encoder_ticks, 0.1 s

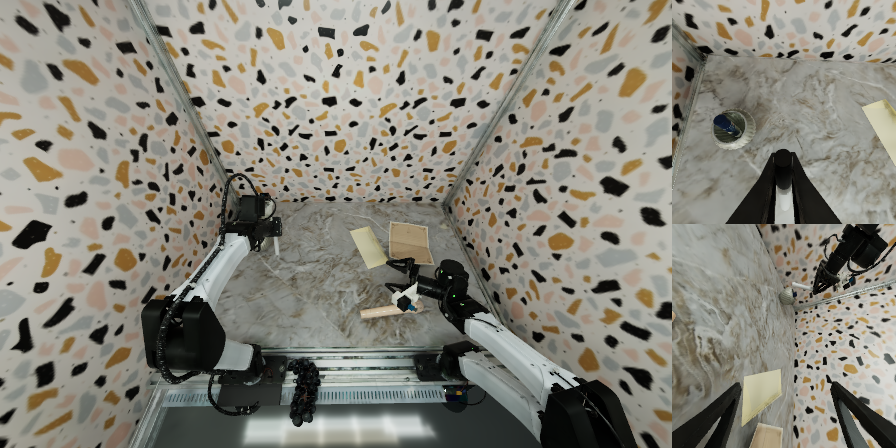R joints 10 55 19 12 -48 -89, 244 -131 170, 46 84 -27, 41 7 91, 93. L joints -4 87 72 -31 1 -6, 425 277 210, 69 -6 -72, 1 -100 8, 15. Camera -53 60 794, 64 -2 -77, -1 -100 1
2167,2676,2261,2189,1502,1031,93,2006,3036,2866,1694,2059,1981,15

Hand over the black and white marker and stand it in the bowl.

2116,2618,2263,2053,1491,1046,94,2023,3025,2836,1799,2012,1990,0
